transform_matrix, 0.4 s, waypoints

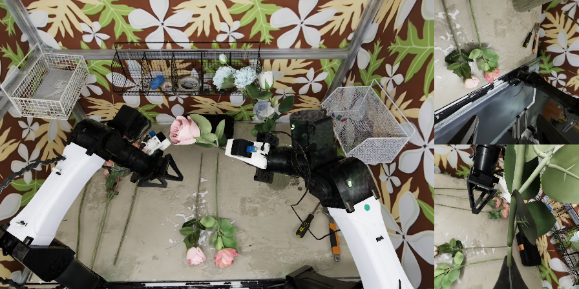R 233 -104 444, 45 79 -42, 84 -21 50, 0. L 238 62 322, -7 -66 -75, -8 -74 67, 63. Camera -97 -56 899, 62 -1 -78, -2 -100 0
right matrix: -0.308 0.839 0.449 0.233 0.582 -0.207 0.786 -0.104 0.752 0.503 -0.425 0.444; gripper: 0.000
left matrix: 0.994 -0.084 -0.074 0.238 -0.112 -0.742 -0.661 0.062 0.000 0.665 -0.747 0.322; gripper: 0.063

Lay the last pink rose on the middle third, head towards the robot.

right matrix: -0.747 0.584 0.317 0.230 0.541 0.256 0.801 -0.016 0.386 0.770 -0.507 0.356
left matrix: 0.992 -0.066 -0.109 0.273 -0.125 -0.675 -0.727 0.035 -0.026 0.735 -0.678 0.330; gripper: 0.064
